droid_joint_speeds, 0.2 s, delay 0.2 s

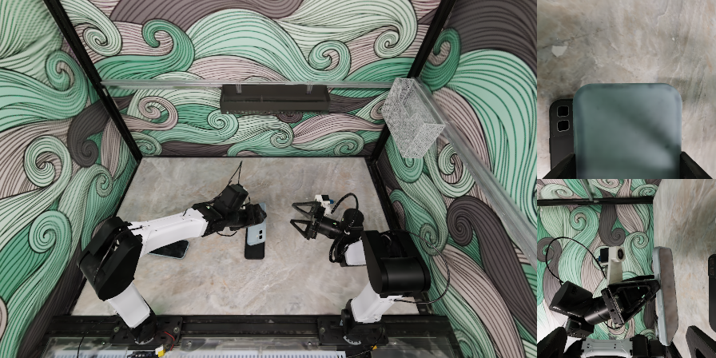R joints 2 94 20 72 -63 91, 308 -141 177, 42 91 -1, -3 0 -100, 92. L joints -41 99 63 -12 5 -50, 330 -8 119, 44 -50 -74, -3 -84 55, 74. Camera -137 -51 883, 65 0 -76, 0 -100 0

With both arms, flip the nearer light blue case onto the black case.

[0.00, 0.00, 0.00, 0.00, 0.00, 0.00, 0.00, -0.23, 0.40, 0.40, -0.47, -0.48, -0.03, 0.40]
